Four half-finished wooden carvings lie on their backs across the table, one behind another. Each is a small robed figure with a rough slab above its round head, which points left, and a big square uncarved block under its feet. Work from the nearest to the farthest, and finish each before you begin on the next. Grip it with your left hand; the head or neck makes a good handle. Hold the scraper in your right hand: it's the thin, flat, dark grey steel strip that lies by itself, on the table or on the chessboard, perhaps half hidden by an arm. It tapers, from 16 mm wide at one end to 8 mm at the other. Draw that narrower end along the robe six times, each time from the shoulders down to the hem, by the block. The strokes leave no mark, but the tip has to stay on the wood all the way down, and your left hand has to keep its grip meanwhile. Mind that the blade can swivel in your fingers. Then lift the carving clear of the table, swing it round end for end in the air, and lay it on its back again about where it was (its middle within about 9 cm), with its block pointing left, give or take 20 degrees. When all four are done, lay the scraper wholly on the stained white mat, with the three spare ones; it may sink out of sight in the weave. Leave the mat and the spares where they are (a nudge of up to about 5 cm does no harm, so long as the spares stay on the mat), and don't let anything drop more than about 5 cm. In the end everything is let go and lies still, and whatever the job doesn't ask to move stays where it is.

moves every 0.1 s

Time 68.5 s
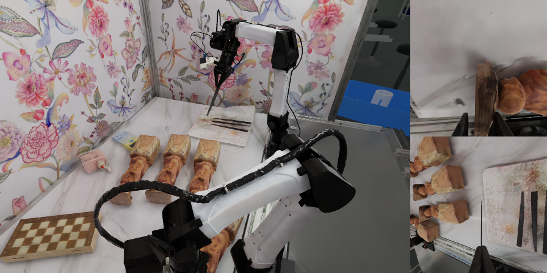C536 R508609489462586465535548581002 L484644305498600495539506592045

L504486502501499498540
L517479513507501493536
L523471517509499491530
L534470525512498486513
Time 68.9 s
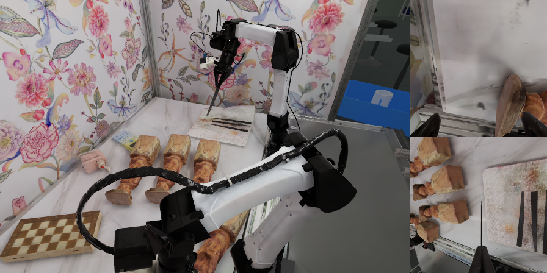C536 R508609489462586465535548581002 L476636300485598485525518595094

L546479534515495482500
L553487541517492479500
L557498546517489478500
L558502548517487479500
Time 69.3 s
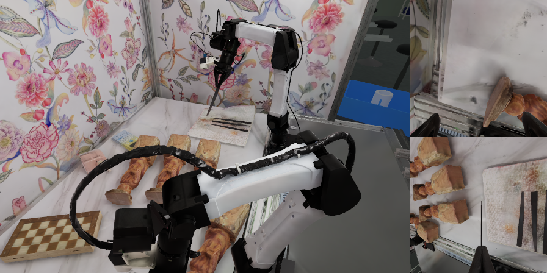C536 R508609489462586465535548581002 L476630303484598486505515599095

L558505547517485479500
L559506544516484479500
L560509542515483478500
L562511541515483477500
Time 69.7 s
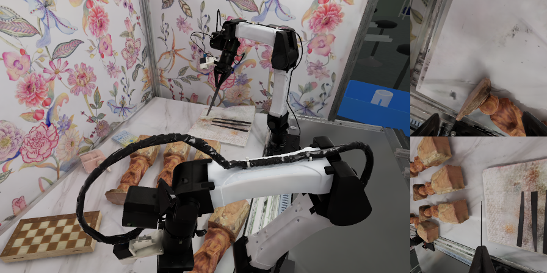C536 R508609489462586465535548581002 L478628311481598489480507598095

L564514538514482476500
L565516535513482475500
L566518533512482474500
L566520531510482474500
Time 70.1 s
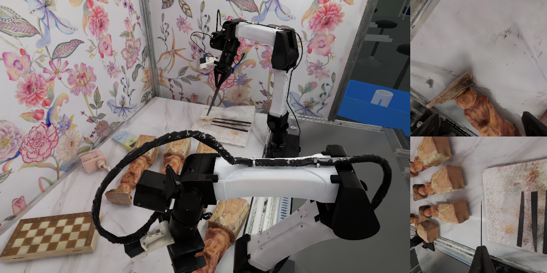C536 R508609489462586465535548581002 L481629319480598494456496590095

L566521529509482473500
L565521526508481474500
L563519522507480474500
L563517519506481475500
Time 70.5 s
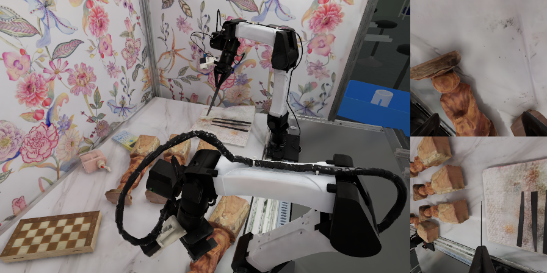C536 R508609489462586465535548581002 L484633328481598498434488574095

L563516517505481475500
L563515513503483474500
L561514506501489473500
L559514500499492473500
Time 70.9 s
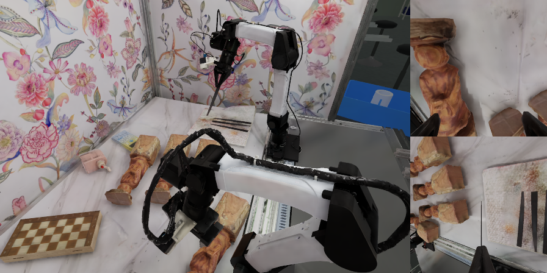C536 R508609489462586465535548581002 L487634335479598503419480555095

L559514497497495473500
L560515497496497473500
L560515494495499473500
L559515491494500473500
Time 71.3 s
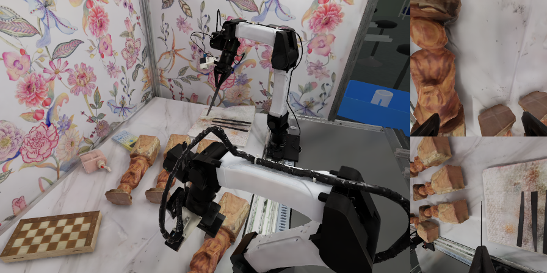C536 R508609489462586465535548581002 L489634340478597507411477540095

L558515489494500473500
L557515488493502473500
L556515485492505473500
L556514482491509473500
